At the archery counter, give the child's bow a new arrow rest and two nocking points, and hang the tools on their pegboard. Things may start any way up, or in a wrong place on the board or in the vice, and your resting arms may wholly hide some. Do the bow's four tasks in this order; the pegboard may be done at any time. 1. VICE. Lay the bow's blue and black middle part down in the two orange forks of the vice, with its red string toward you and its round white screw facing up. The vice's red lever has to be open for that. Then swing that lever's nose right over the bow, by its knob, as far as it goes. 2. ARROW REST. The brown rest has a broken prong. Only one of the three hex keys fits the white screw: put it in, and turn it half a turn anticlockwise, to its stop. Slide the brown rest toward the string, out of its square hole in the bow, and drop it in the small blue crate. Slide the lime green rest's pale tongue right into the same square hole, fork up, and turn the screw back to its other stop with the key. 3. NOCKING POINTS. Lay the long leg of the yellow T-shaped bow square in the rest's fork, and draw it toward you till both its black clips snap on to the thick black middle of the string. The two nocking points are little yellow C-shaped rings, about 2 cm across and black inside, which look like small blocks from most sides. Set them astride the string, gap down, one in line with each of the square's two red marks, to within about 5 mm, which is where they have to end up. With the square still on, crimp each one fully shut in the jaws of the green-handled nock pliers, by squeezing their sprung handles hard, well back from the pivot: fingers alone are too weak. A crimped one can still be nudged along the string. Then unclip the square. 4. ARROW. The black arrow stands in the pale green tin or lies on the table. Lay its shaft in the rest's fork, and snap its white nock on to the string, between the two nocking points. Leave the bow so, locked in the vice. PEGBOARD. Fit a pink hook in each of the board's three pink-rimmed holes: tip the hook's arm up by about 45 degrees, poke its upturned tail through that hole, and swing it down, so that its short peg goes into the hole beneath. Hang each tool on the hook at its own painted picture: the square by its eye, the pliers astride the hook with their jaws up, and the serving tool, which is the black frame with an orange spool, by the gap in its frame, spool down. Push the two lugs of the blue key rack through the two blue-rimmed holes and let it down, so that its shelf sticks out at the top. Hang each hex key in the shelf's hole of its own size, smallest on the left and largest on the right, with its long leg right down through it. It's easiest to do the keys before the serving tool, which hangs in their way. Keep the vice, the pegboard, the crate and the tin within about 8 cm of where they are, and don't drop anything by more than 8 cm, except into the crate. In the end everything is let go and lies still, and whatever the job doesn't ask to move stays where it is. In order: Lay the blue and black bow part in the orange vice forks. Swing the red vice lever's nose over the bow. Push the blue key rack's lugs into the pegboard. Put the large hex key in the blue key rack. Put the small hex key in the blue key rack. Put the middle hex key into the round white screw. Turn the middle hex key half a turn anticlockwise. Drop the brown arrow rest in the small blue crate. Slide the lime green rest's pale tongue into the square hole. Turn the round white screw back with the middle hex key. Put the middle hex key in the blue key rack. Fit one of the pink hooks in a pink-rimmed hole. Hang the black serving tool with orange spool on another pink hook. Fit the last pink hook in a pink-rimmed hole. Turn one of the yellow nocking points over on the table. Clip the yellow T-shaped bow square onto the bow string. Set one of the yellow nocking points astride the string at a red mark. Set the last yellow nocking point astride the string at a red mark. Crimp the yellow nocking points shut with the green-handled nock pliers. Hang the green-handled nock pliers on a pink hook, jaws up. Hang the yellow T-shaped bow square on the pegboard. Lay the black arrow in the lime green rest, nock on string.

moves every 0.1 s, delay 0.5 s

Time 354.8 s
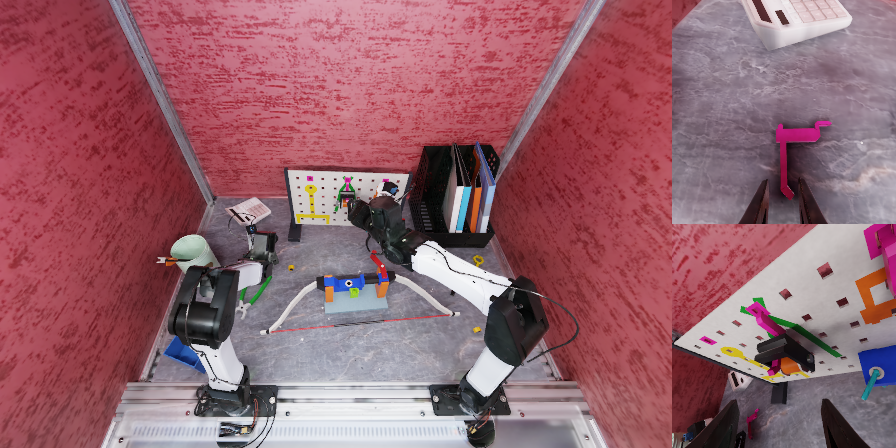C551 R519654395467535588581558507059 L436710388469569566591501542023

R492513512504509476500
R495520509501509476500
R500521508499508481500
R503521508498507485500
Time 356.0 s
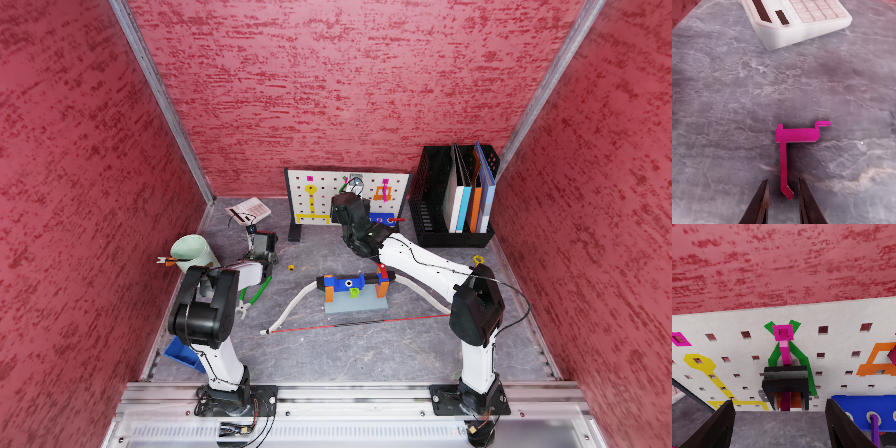C551 R512652401496530595600510502064 L436710388469569566591501542023

R500511505499503496500
R500509505500503497500
R500509505500503497500
R499509505500503497500
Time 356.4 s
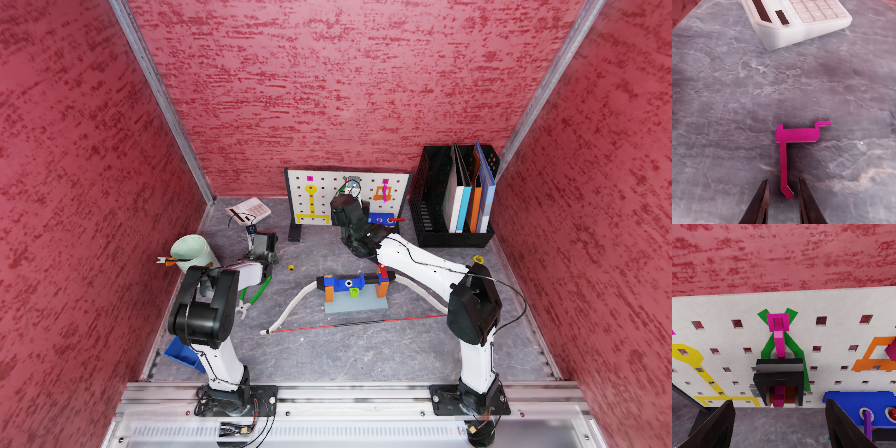C551 R513656401499532595600504500064 L436710388469569566591501542023

R499509505499502498500
R499506503
R501503501
hold
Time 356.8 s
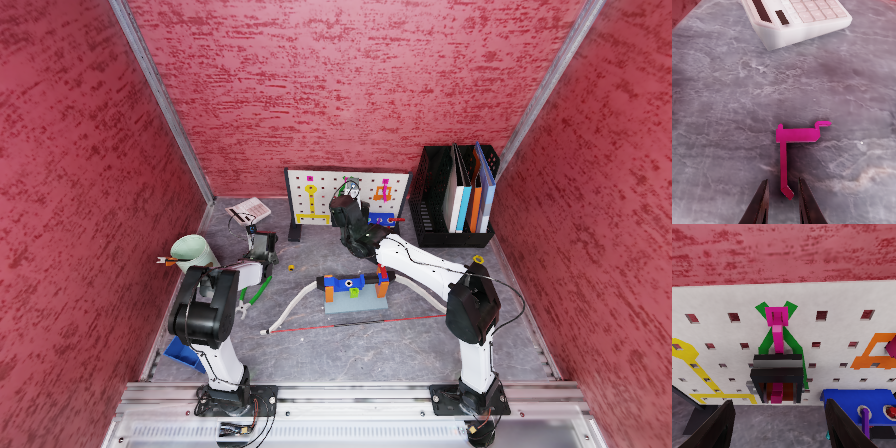C551 R513657401500533594600502500064 L436710388469569566591501542023

hold
hold
R501501508
R502503514
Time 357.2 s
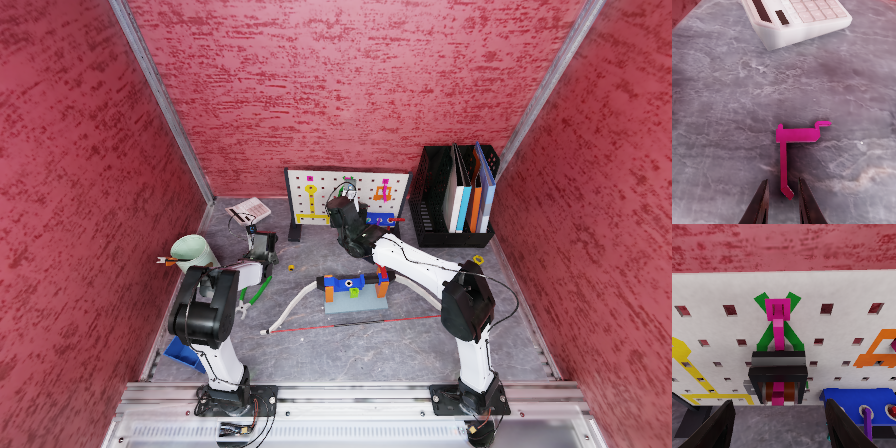C551 R513659402502534594600500498064 L436710388469569566591501542023

R501504514
R501508514
R501508514
R500506512
R499505511
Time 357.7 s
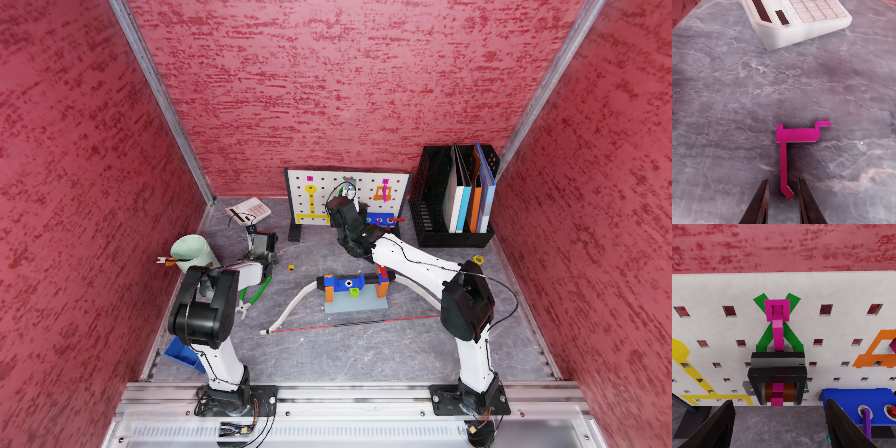C551 R512659403502533594600500498064 L436710388469569566591501542023

R499505511
R498504511
R499505511
R500505511
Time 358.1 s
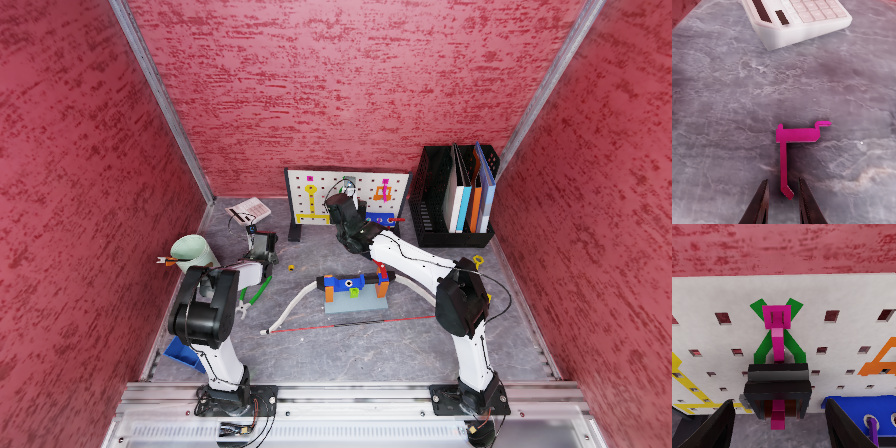C551 R513660406503533594600500496064 L436710388469569566591501542023

R500504509
R499503507
R499502505
R498502504
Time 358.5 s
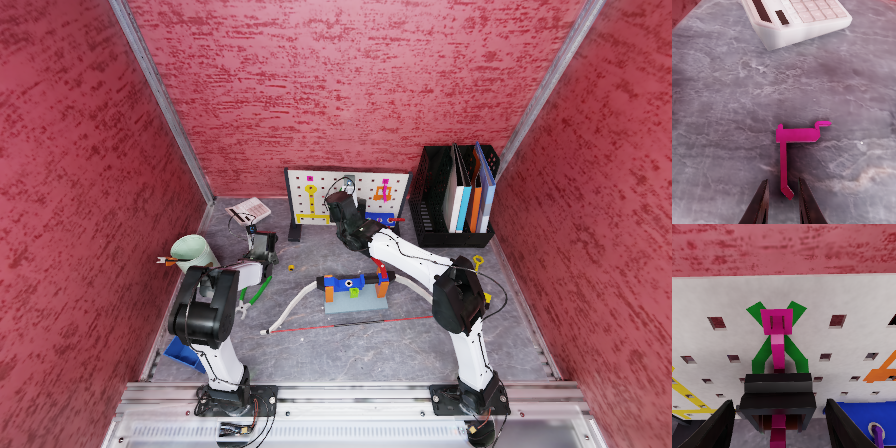C551 R513661409503533594600500497064 L436710388469569566591501542023

R499503503
R499502503501499500495
R499502503501499500495
R499502503
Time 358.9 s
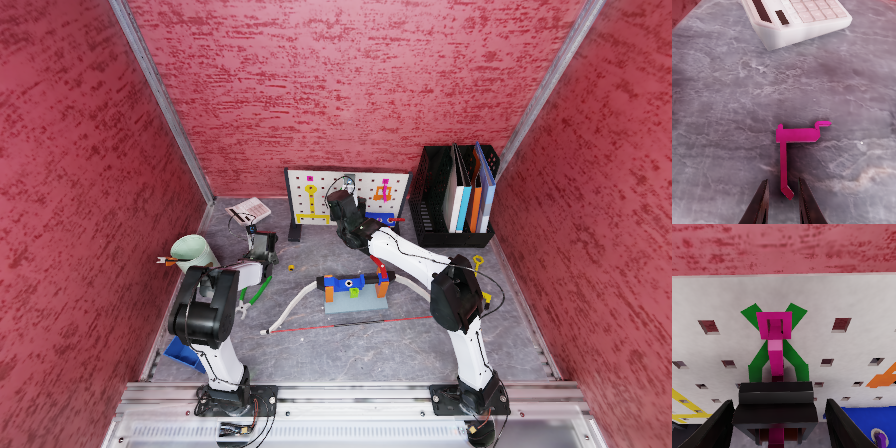C551 R513662411503534594600500496064 L436710388469569566591501542023

R500502502
R500502501
hold
R500502499500500500460
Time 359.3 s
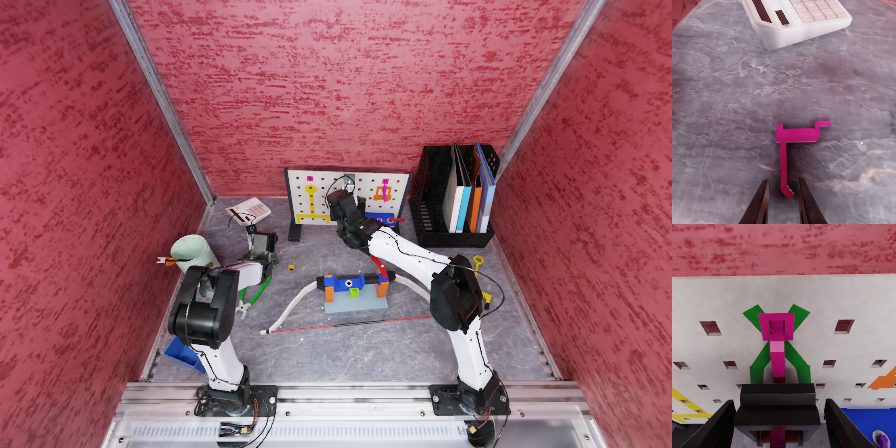C551 R513662411503534594600500497062 L436710388469569566591501542023

R500502499499500500460
R500503499499500500460
R501503499499500500460
R501503499499500500460
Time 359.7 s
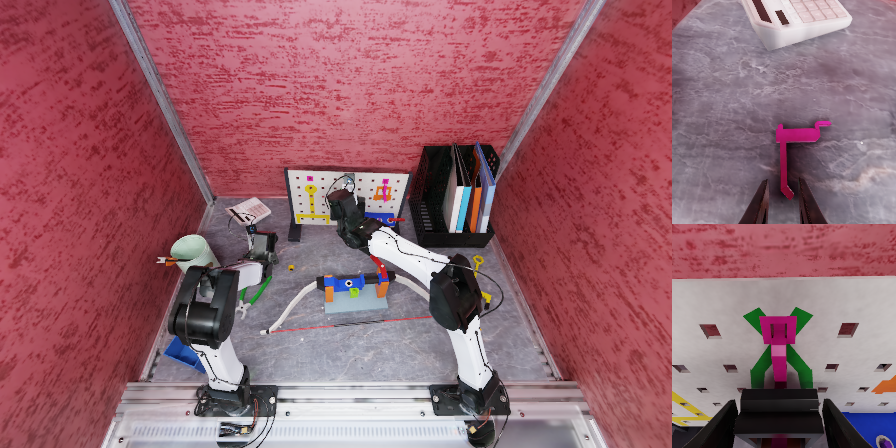C551 R512662412502533594600500498060 L436710388469569566591501542023

R501503499
R501503499
R501503499
R501503499
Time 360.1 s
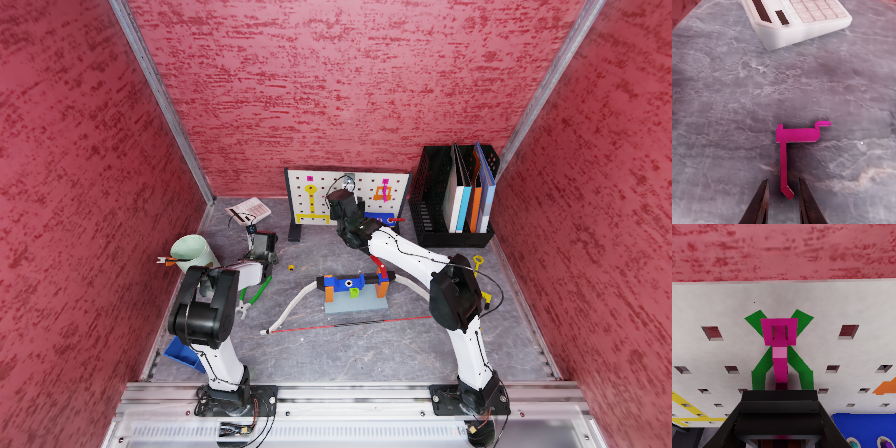C551 R512662412502533595600500498044 L436710388469569566591501542023

R501503499
R501503499
R501503499
R501502499
R501503498
R501502499
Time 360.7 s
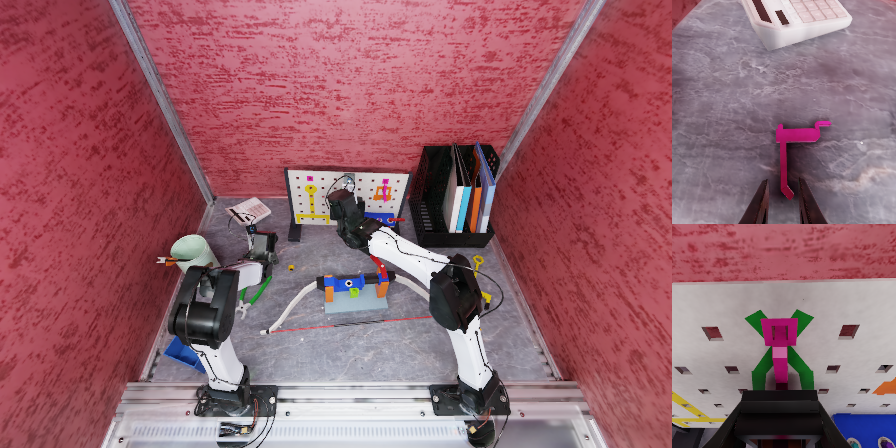C551 R512662412502532595600501498044 L436710388469569566591501542023

R501503499
R501503499
R501503499
R500501498
R499499497
R499497497498501499490
R499495497
R499494497
R499493497499502500490
R498492497
R498491497
R498490497
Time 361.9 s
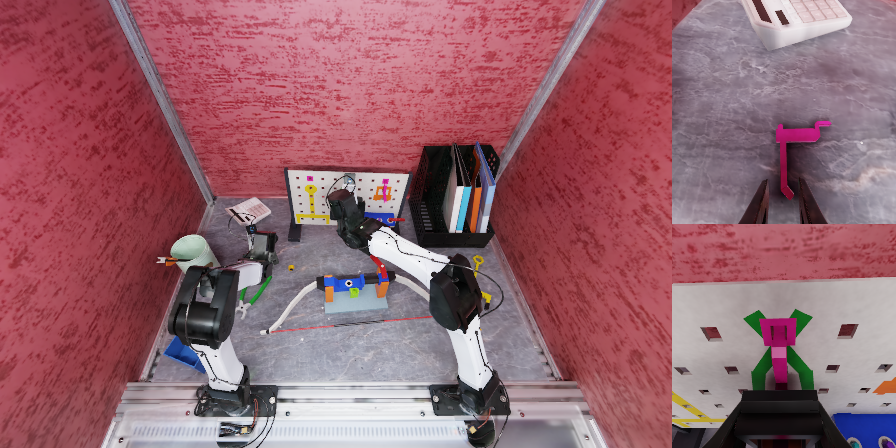C551 R512662412502533594600501498044 L436710388469569566591501542023

R499490496
R499490497
R500490497
R500490497
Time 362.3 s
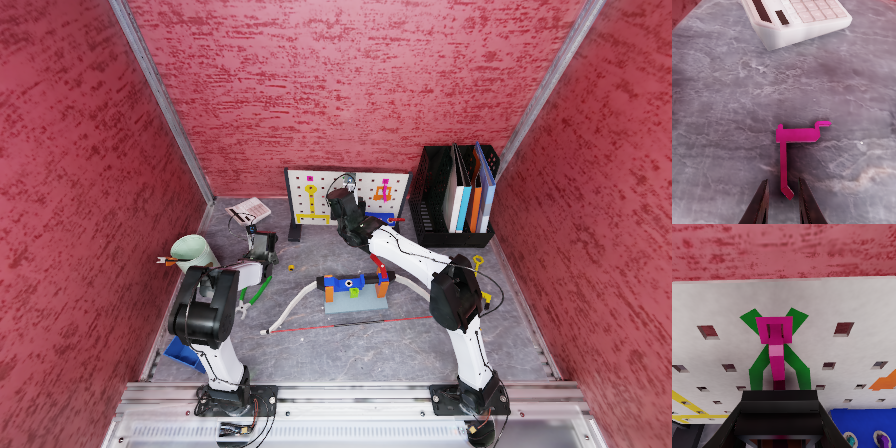C551 R513661411503535594600501497044 L436710388469569566591501542023

R500490497
R500490497
R500490497
R499490498
R499490498
R498490499
R498490500503500502490
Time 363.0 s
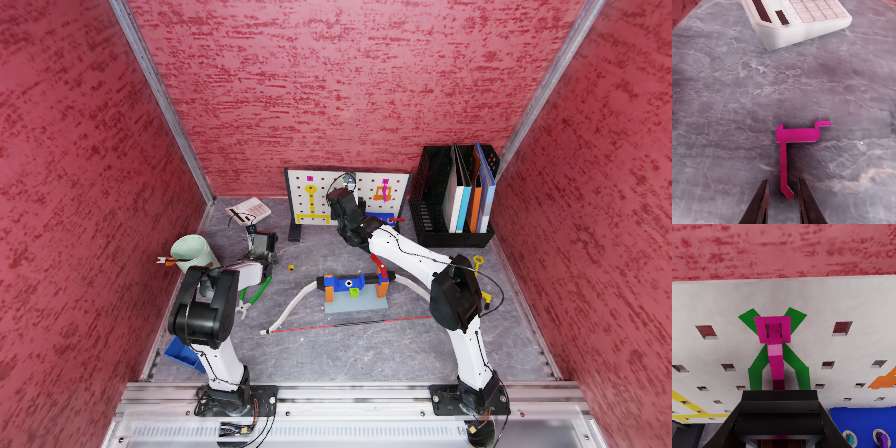C551 R513661411503535593600501497044 L436710388469569566591501542023

R498491501503499502490
R498491502503499502490
R498491502503499502490
R498491502503499502490
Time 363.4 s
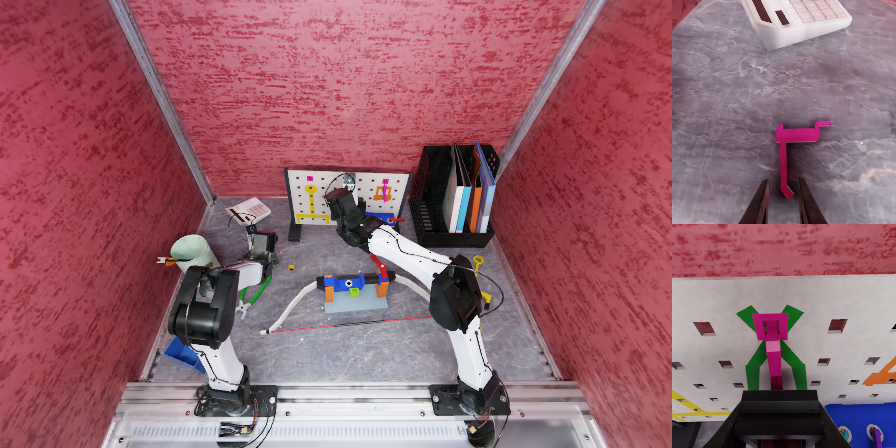C551 R513661410505536593600499495044 L436710388469569566591501542023

R498491502503500502490
R498491502503500502490
R499492502503500502490
R499492501502500502490
R499494501
R500496500
R500496500
R500497500
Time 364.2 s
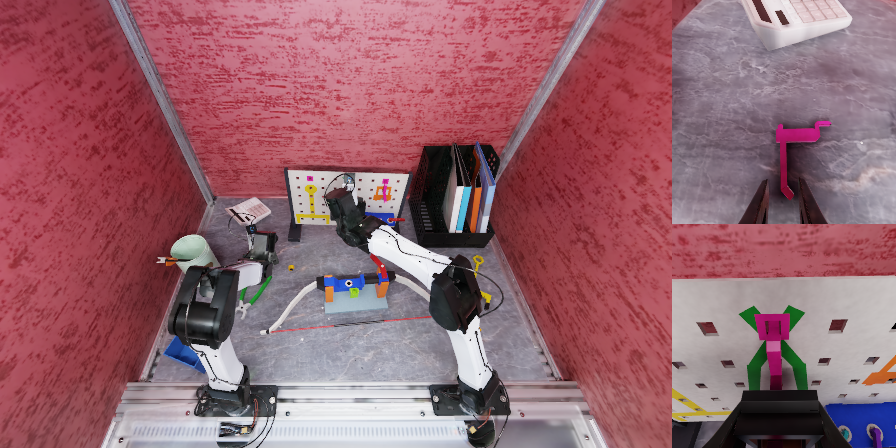C551 R513661410505536593600499495044 L436710388469569566591501542023

R500497500
R500498500
hold
hold
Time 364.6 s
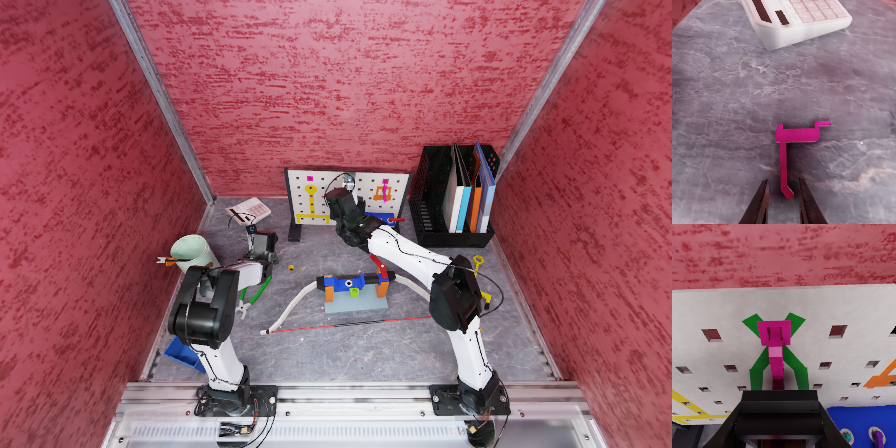C551 R513660410504535594600500495044 L436710388469569566591501542023

hold
R500500497
R500500496500499500490
R500499494
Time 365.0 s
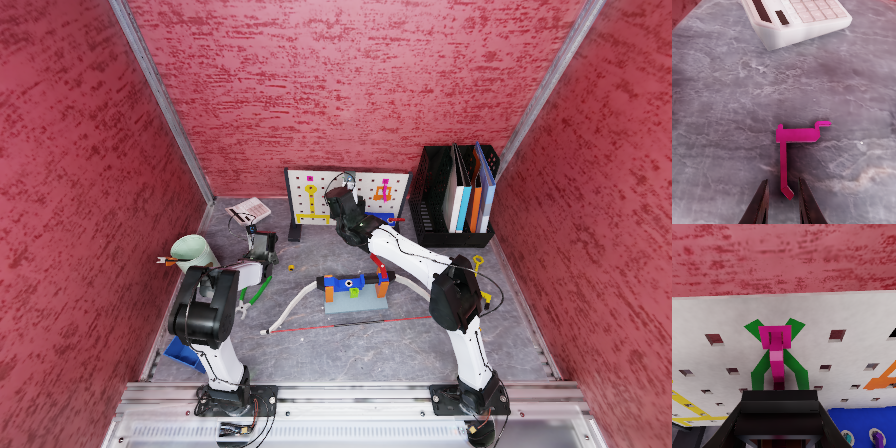C551 R513659411504534594600501495044 L436710388469569566591501542023

R500500493
R500503492
R500508492
R500510492
R501509493
R502507493499500499490
R503506492
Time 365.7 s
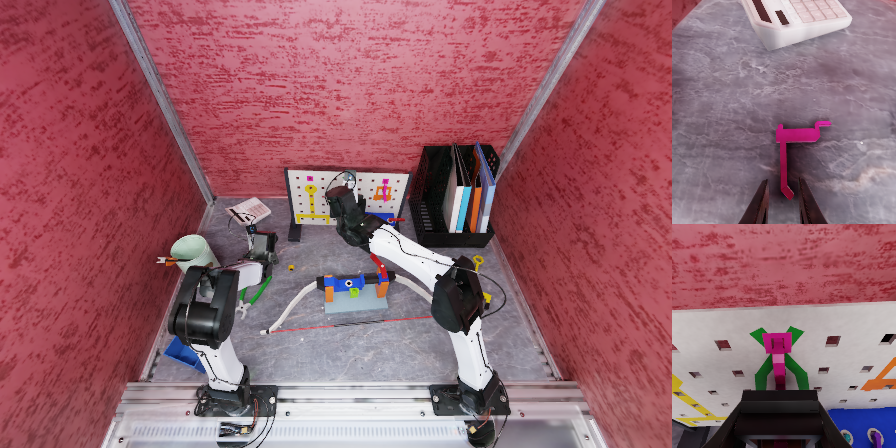C551 R512657409503533594600502496044 L436710388469569566591501542023

R503506492
R502507491
R502508491
R503509491
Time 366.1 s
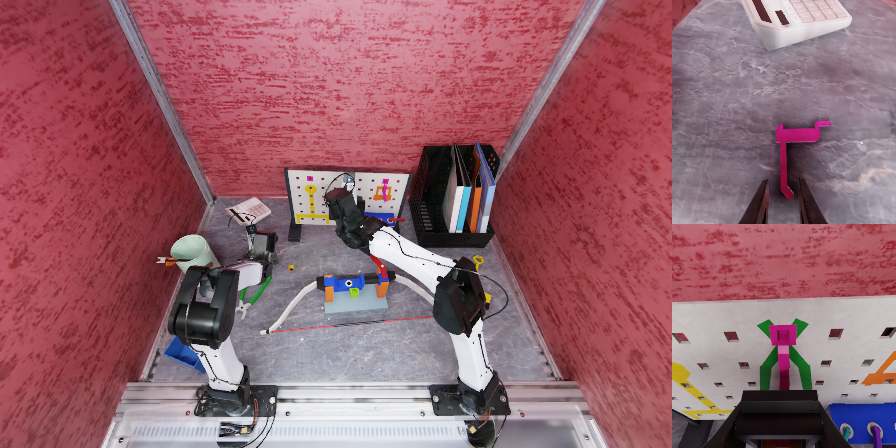C551 R512657407502533594600501497044 L436710388469569566591501542023

R503507492
R504507491
R504507490
R504508489
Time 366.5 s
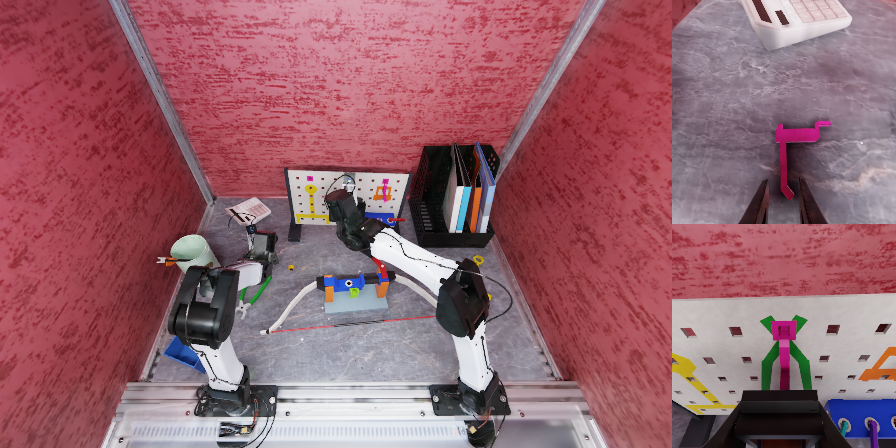C551 R511656405501533594600501498044 L436710388469569566591501542023

R504508491
R504508492
R504509491
R504509492
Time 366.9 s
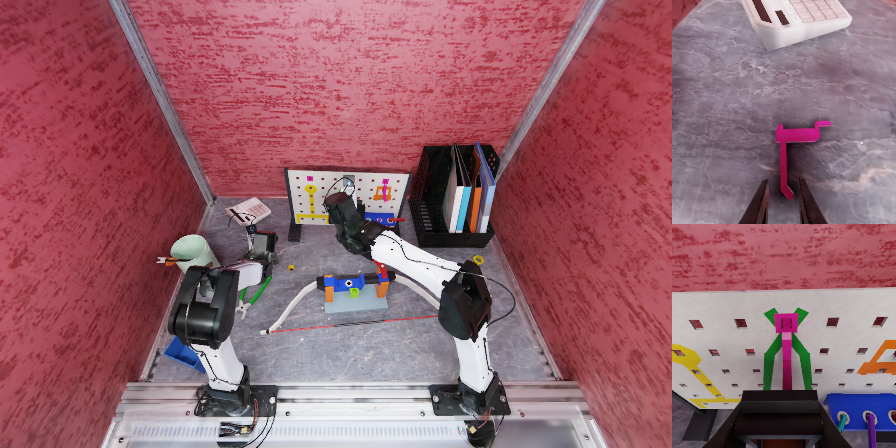C551 R511656403501533594600501499044 L436710388469569566591501542023

R504509494
R504508497
R505509498
R505509498
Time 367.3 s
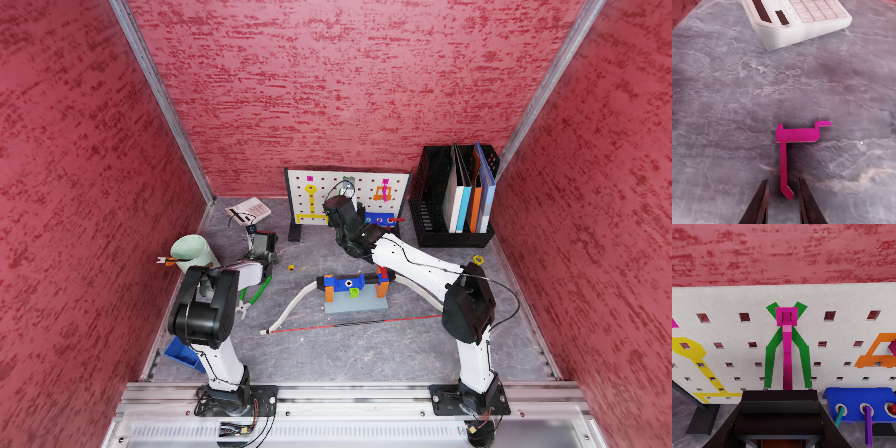C551 R511656400501533594600501499044 L436710388469569566591501542023

R505510498
R504508499
R502505499
hold
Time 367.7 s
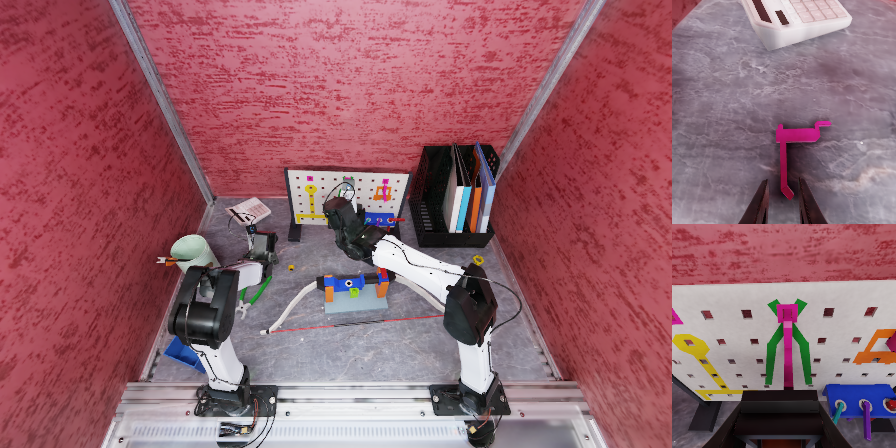C551 R511656399501533594600501499044 L436710388469569566591501542023

hold
hold
hold
hold
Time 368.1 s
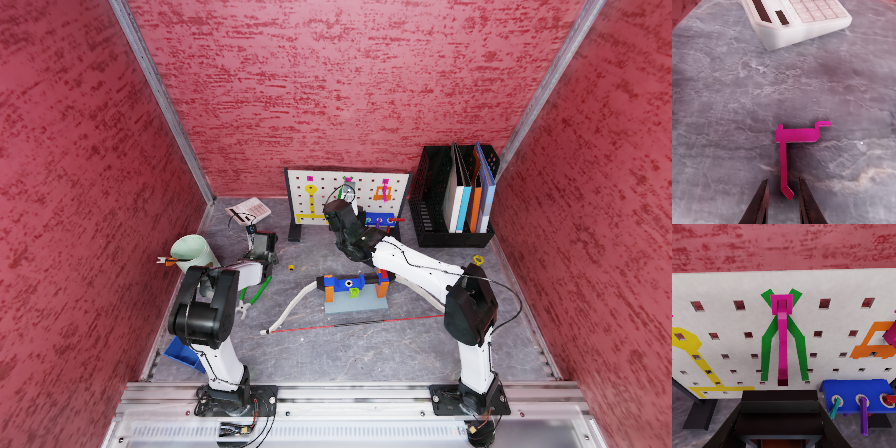C551 R512658398502534594600501497044 L436710388469569566591501542023

R511500497
R523501493
R534500493500499499490
R537496495
R541495501
R539497503
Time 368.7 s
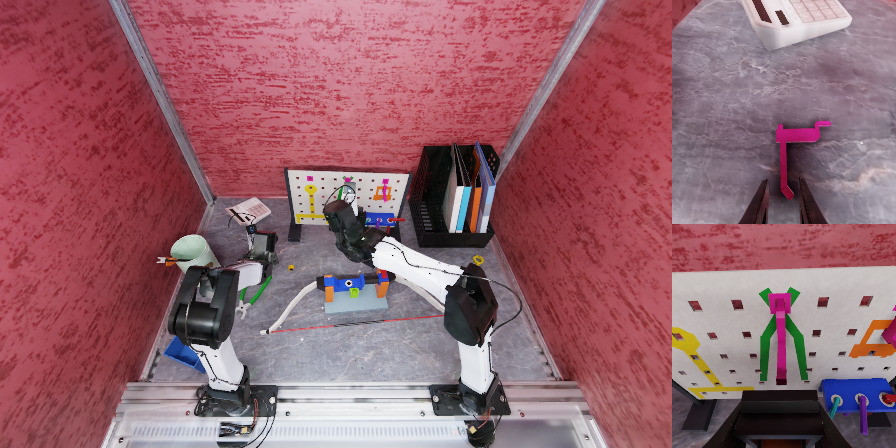C551 R512658398503534594600501497044 L436710388469569566591501542023

R527500503501496499490
R519501504500496499490
R514502504500495499490
R514502505499495499490
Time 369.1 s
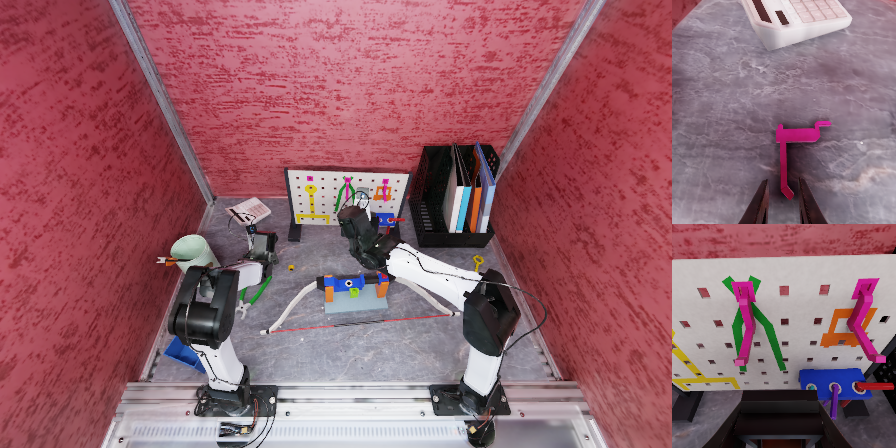C551 R523659394504534594600500495044 L436710388469569566591501542023

R510502504499496499490
R507501506500496499490
R505502506500496499490
R507504507499497498490
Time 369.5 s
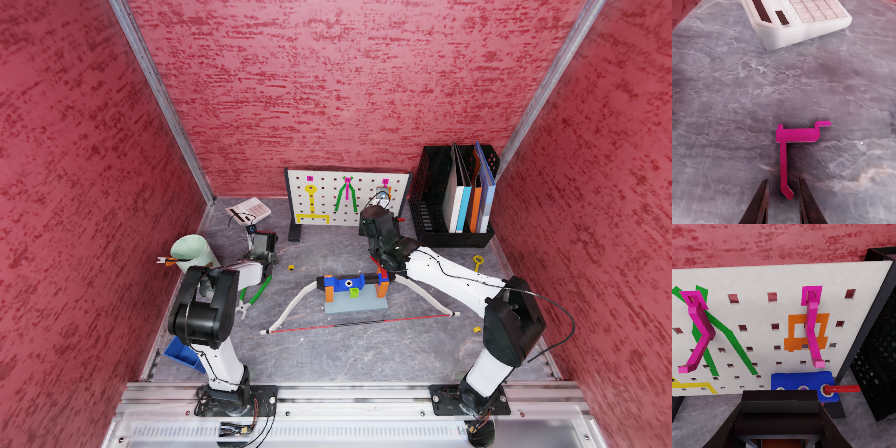C551 R534658394505533594600501495044 L436710388469569566591501542023

R505503506499497498490
R504501506499497499490
R504501505500497499490
R507502506500497499490
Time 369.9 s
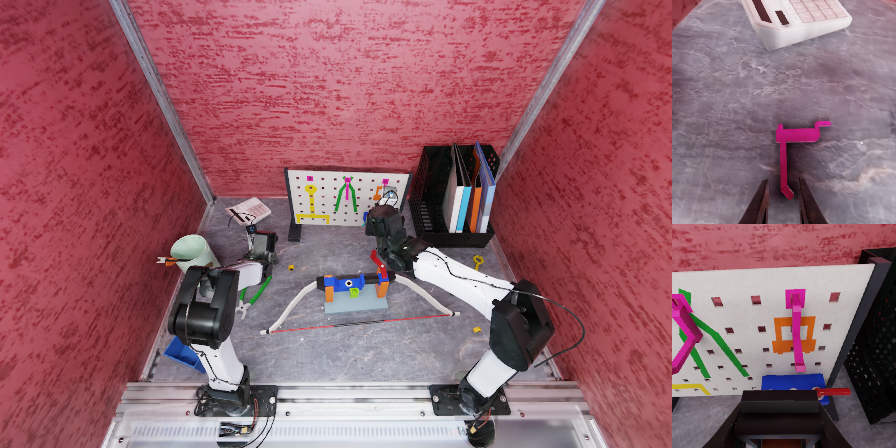C551 R538658395503533594600502496044 L436710388469569566591501542023

R507502506499497499490
R504502505499497499490
R500501504499497499490
R498501503499497499490
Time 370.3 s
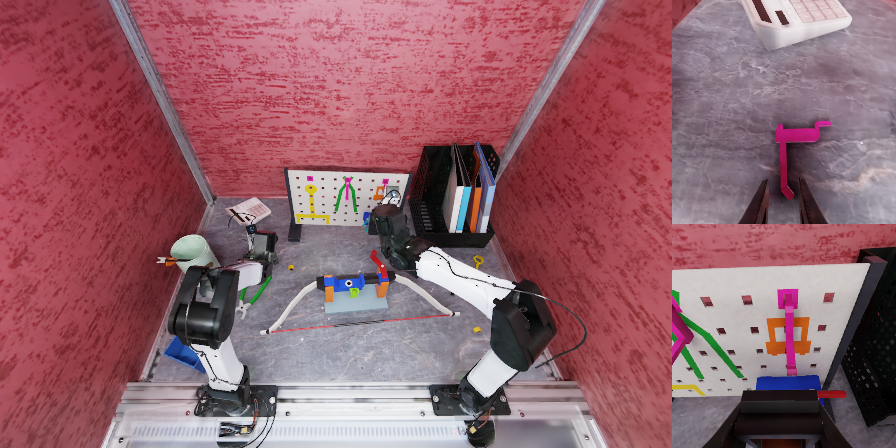C551 R540658396503533594600501496044 L436710388469569566591501542023

R499502503499497499490
R499502503499497498490
R499501503
R499501502
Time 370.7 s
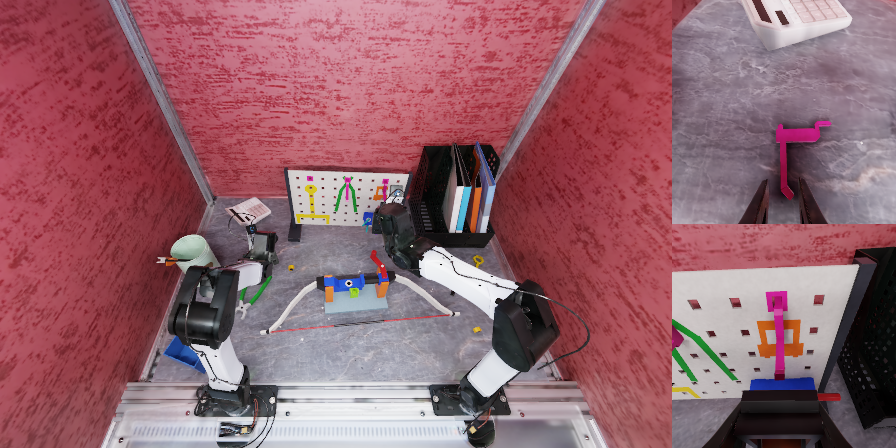C551 R542658397503533594600502496044 L436710388469569566591501542023

hold
hold
hold
hold
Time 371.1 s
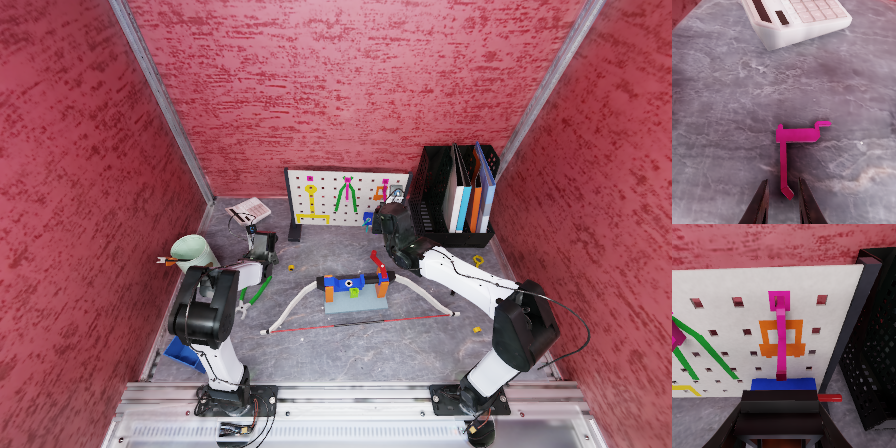C551 R542658397502534594600501498044 L436710388469569566591501542023

R501499503
R501497505
R501496507
R500495508
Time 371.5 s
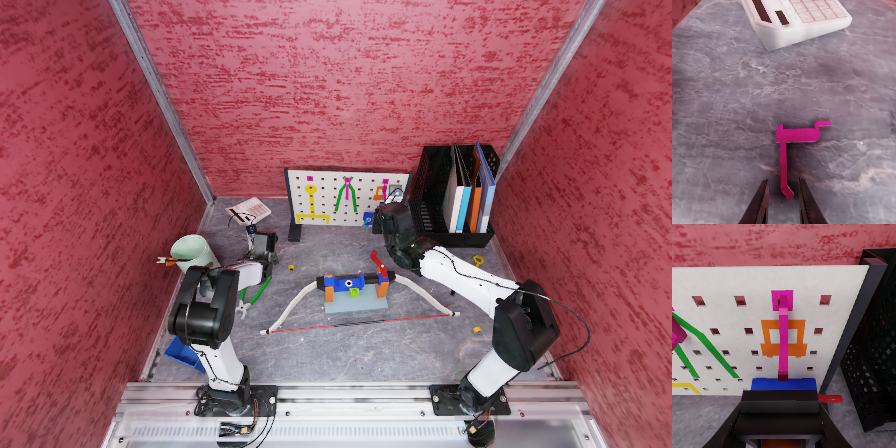C551 R542658397501534594600500499044 L436710388469569566591501542023

R499500508
R499506509
R498511509
R498512510497500498490
R498512509
R498510509
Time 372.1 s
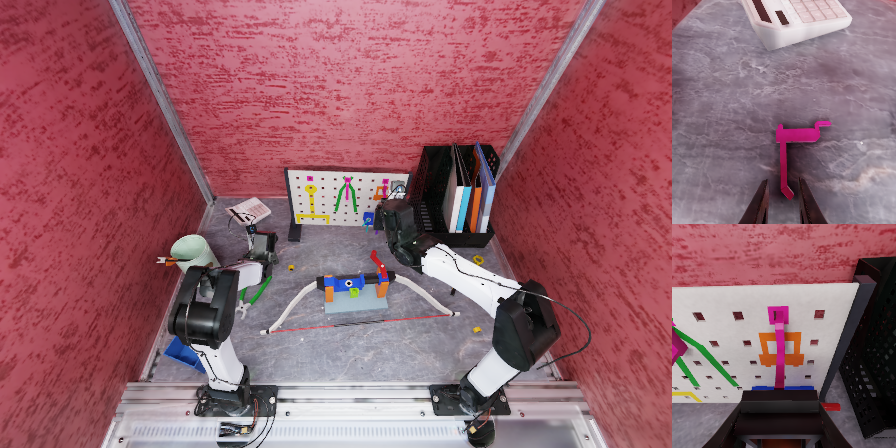C551 R543655398501532595600502499044 L436710388469569566591501542023

R498509510
R497509511
R497509512
R498510513
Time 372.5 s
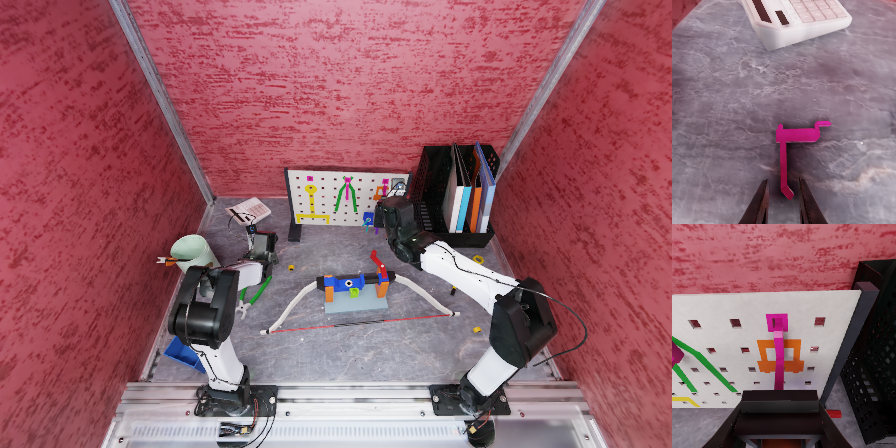C551 R543655401501532595600501499044 L436710388469569566591501542023

R498509514
R498509514
R497507511
R496507510
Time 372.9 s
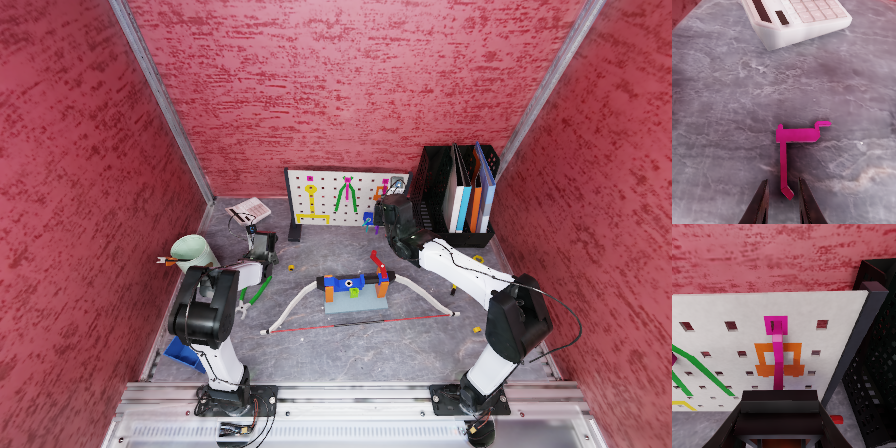C551 R543656403501532595600501498044 L436710388469569566591501542023

R496506510
R497506510
R497508510
R497509509
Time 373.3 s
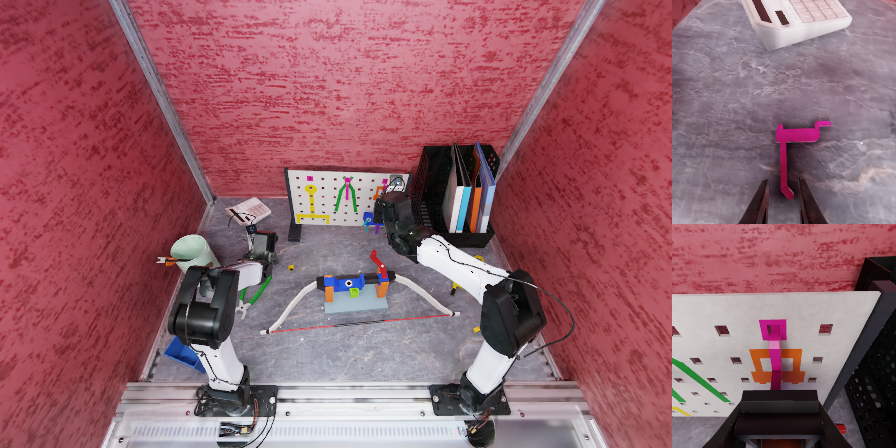C551 R544658406502533594600500498044 L436710388469569566591501542023

R497507508
R497505506
R497503505
R497502505
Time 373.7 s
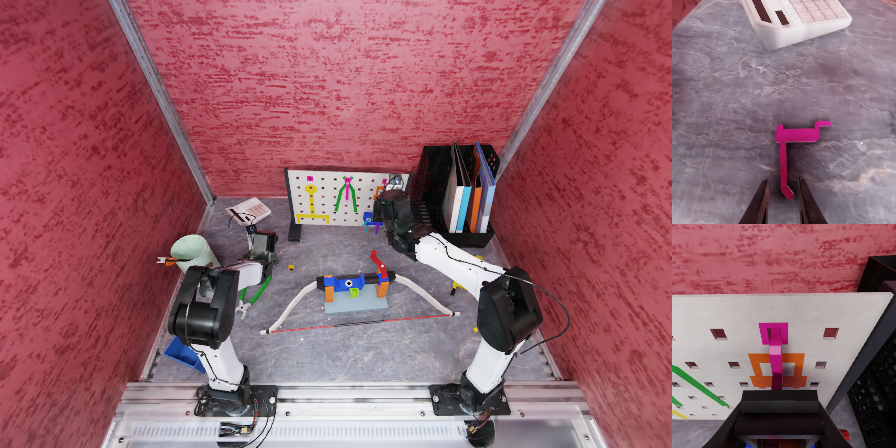C551 R543658408502534594600500498044 L436710388469569566591501542023

R496503505
R497503505
R497503504
R498503502
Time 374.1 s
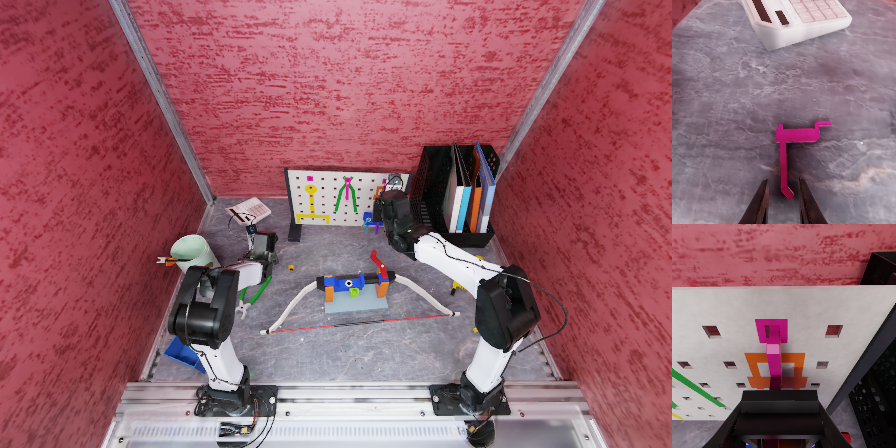C551 R544660409502534594600500498044 L436710388469569566591501542023

hold
hold
hold
hold
R500500500500500500514
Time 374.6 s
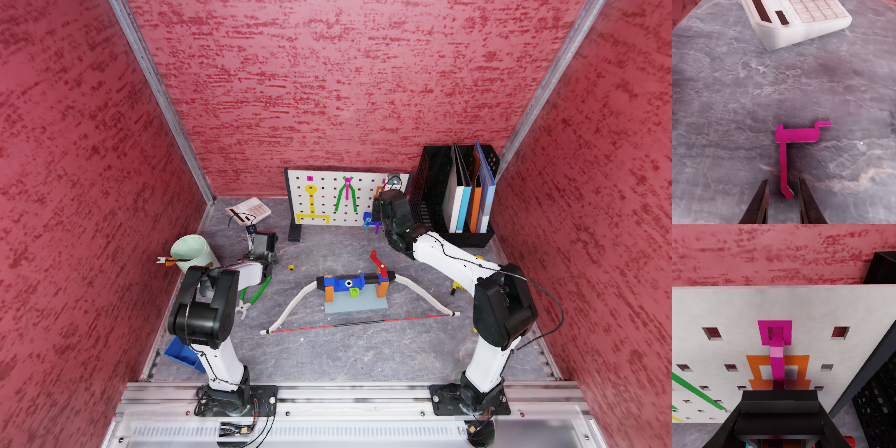C551 R543661410501534594600500499044 L436710388469569566591501542023

R500500500500500500514
R500501500500500500513
R500502499
R500504499
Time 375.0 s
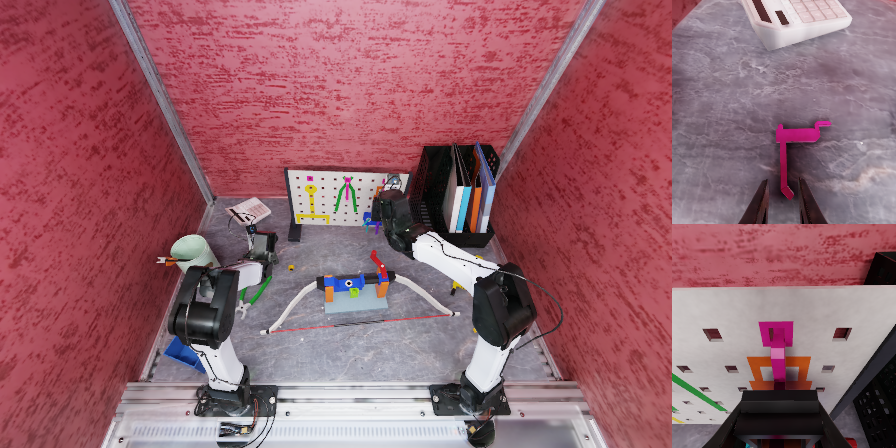C551 R543660410501534594600500499044 L436710388469569566591501542023

R500504499
R501504499
R501504499
R501504499
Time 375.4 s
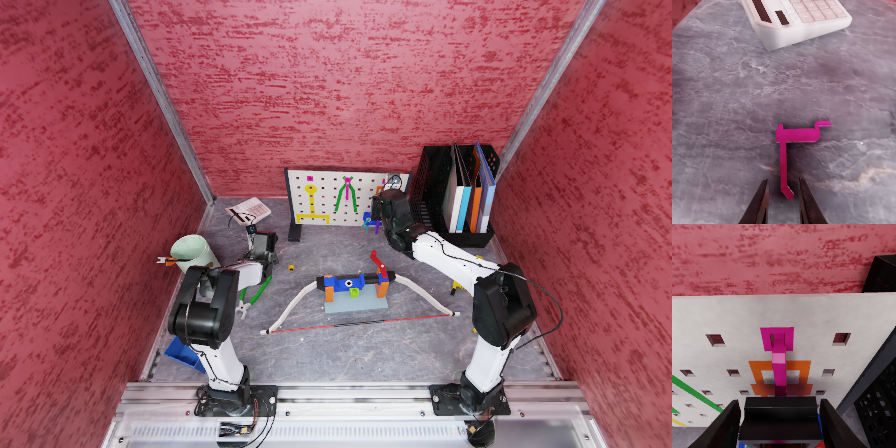C551 R543659411501532595600501499056 L436710388469569566591501542023

R500504499
R501504499
R500504499
R500504499
R501504499
R501504499
R501504499
R501503499
R500503499
R500503499
R500502499
R500502499
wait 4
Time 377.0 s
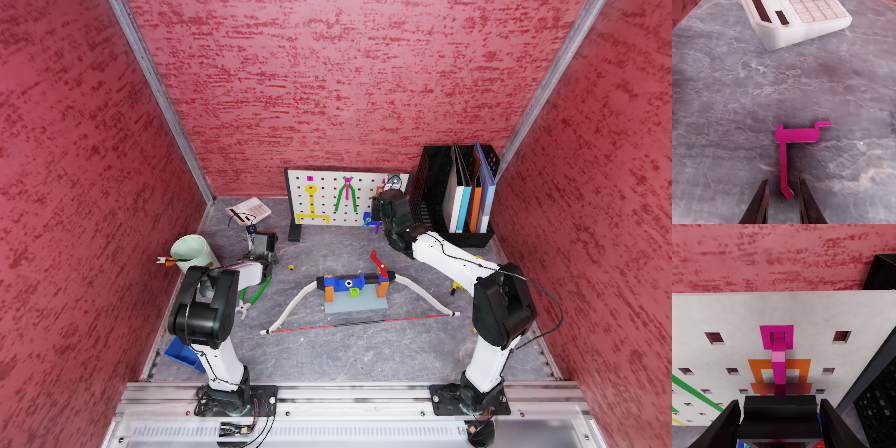C551 R543660410501533594600500499056 L436710388469569566591501542023

hold
R500496496 L497506506
R499492492 L494512512
R500487483 L492516516
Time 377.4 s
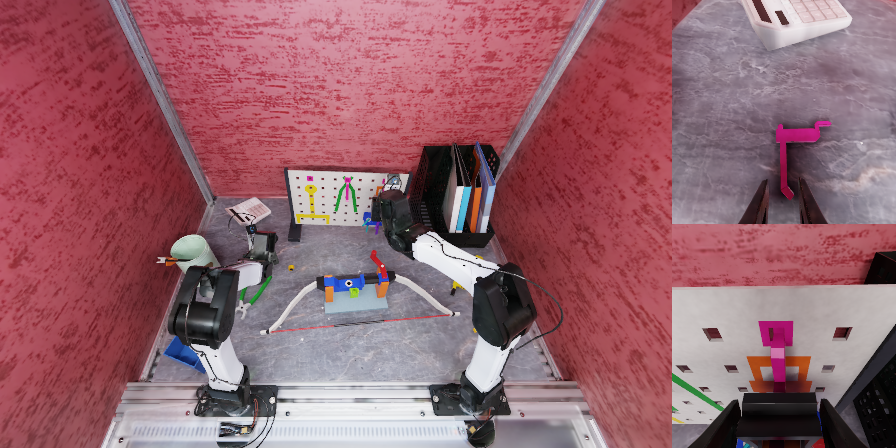C551 R543661410501534594600500499056 L436710388469569566591501542023

R501480476 L492518518
R505475466500501502500 L494513515
R511472461498502504500 L496508514
R522484463494504505500 L497505512
R530499467489505505500 L498505510
R532512472487505504500 L499506508
R533521475485505504493 L499506506
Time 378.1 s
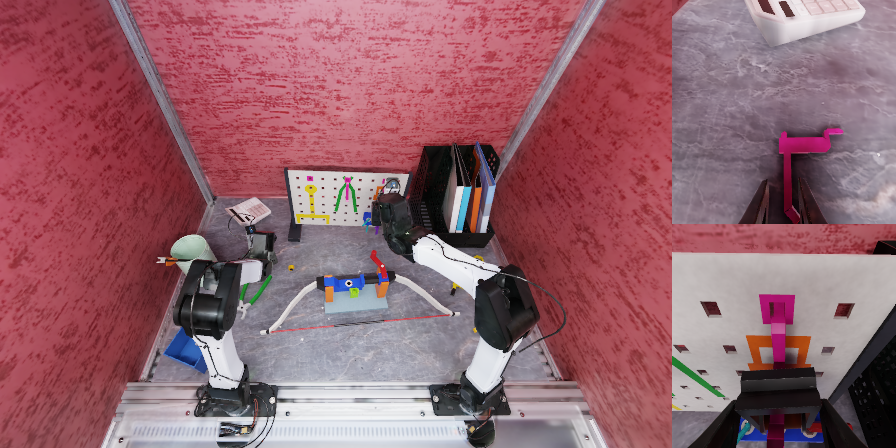C551 R543663406502537593600497499056 L434715391468570564590502543023

R535523477485505505493 L499505505
R534521477485505507495 L499504505
R534519478486505507500 L498504505
R533518479487505508500 L498504505
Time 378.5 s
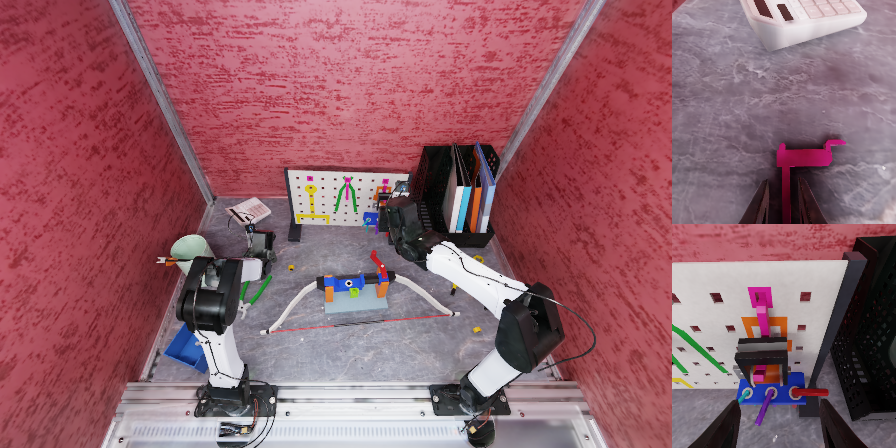C551 R548659396502543590600500497056 L433716393469569565590501543023

R533518480488505507500 L499504503
R533518480488505507493 L500503502
R533517481488505507493
R532516481489506507500
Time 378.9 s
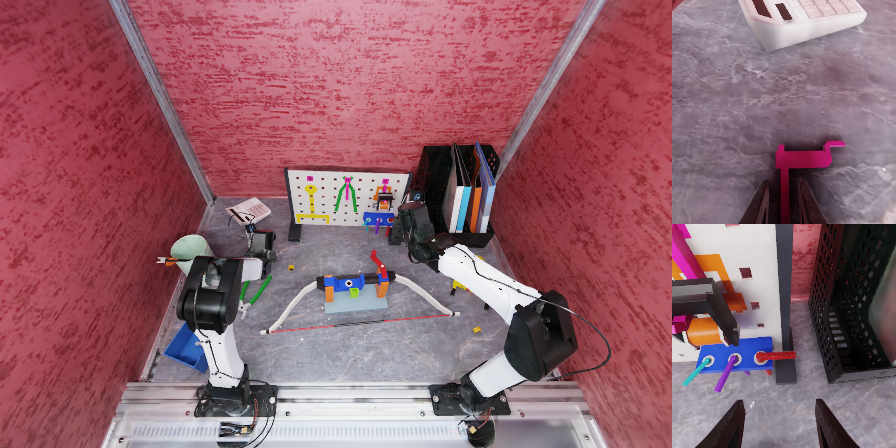C551 R559669390507558581600500491049 L433716393469569566591501542023

R532516481489506507500
R532517480488505506500
R532516480488505506500
R532516480488505506493
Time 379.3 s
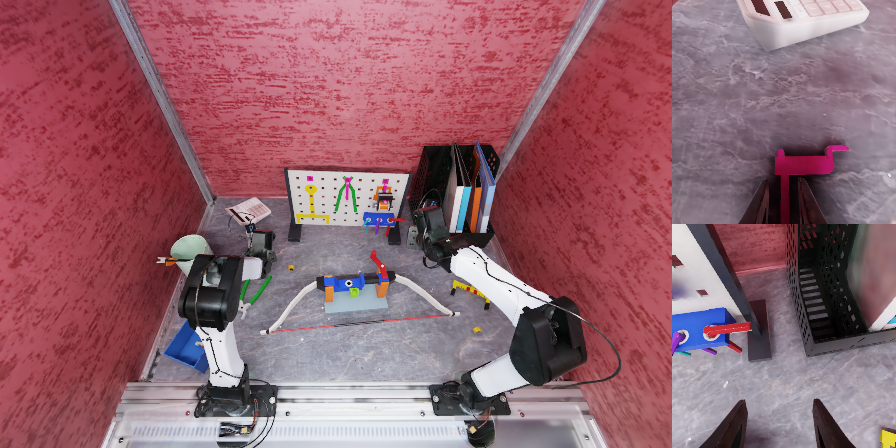C551 R572677385510569571599502484045 L433717394469569566591501542023

R531518479488504505493
R531519479487503505500
R531522478486503505500
R530523478486503505500
